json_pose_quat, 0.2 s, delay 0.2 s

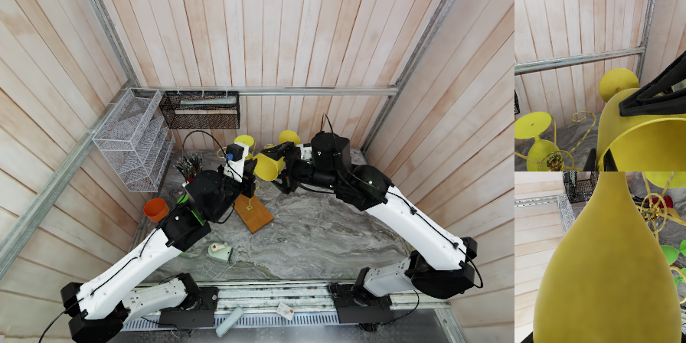R 257 29 444, 52 78 -34, -29 -22 -93, 79. L 264 70 446, 84 -55 -3, -55 -84 2, 4. Camera -124 66 882, 63 -1 -78, -2 -100 0
{"right": {"position": [0.257, 0.029, 0.444], "rotation": [0.557, -0.768, 0.286, -0.134], "gripper": 0.079}, "left": {"position": [0.264, 0.070, 0.446], "rotation": [0.206, 0.689, -0.198, 0.666], "gripper": 0.004}}

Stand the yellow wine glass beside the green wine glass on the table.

{"right": {"gripper": 0.092}, "left": {"position": [0.265, 0.072, 0.445], "rotation": [0.204, 0.690, -0.198, 0.666], "gripper": 0.000}}
